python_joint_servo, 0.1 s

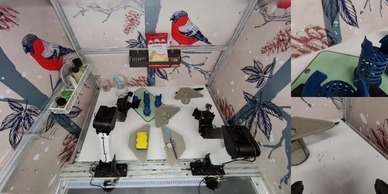R joints 0 87 20 48 21 9, 372 -369 100, 87 -37 -32, -40 -92 -3, 89. L joints -8 119 53 56 24 5, 516 161 105, 83 -53 -18, -54 -84 -2, 81. Camera -131 70 880, 65 1 -76, -1 -100 -2
right.servo_j([-0.005, 1.514, 0.343, 0.839, 0.365, 0.163])
right.gripper.move(0.089)
left.servo_j([-0.138, 2.084, 0.931, 0.975, 0.421, 0.094])
left.gripper.move(0.081)

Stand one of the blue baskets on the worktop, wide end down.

left.servo_j([-0.136, 2.088, 0.934, 0.945, 0.415, 0.088])
left.gripper.move(0.041)
